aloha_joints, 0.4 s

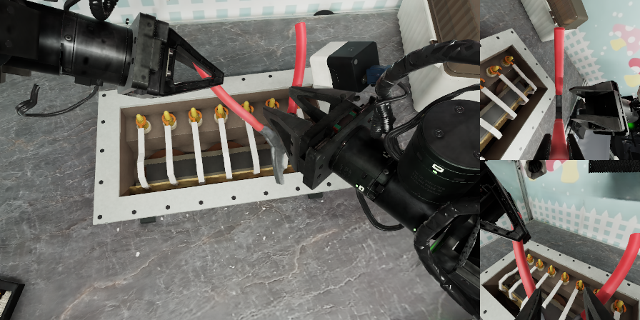R joints 40 68 38 19 4 3, 311 -53 258, 79 59 -19, 59 -81 -2, 40. L joints -21 98 92 -46 55 -8, 339 36 283, 5 -88 -47, -52 -42 74, 15. Camera 102 23 565, 42 -5 -91, -9 -100 1
[-0.366, 1.713, 1.603, -0.811, 0.962, -0.148, 0.16, 0.702, 1.183, 0.669, 0.334, 0.063, 0.048, 0.43]

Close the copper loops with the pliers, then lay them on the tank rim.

[-0.364, 1.714, 1.600, -0.807, 0.957, -0.146, 0.00, 0.722, 1.229, 0.746, 0.278, 0.145, 0.145, 0.39]
